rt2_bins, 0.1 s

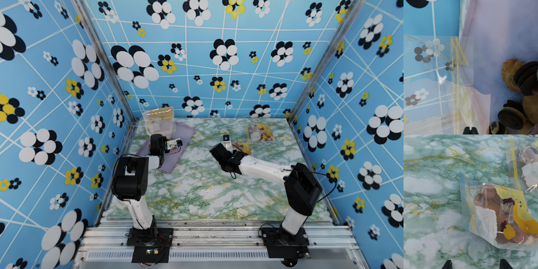R 370 -80 128, 74 -21 -63, -7 -97 24, 39. L 499 296 94, 90 1 -44, -43 -9 -90, 2. Camera -117 67 886, 63 0 -77, 0 -100 -1

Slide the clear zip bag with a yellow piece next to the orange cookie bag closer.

0 128 128 128 128 128 128 147 128 128 128 128 128 128 255
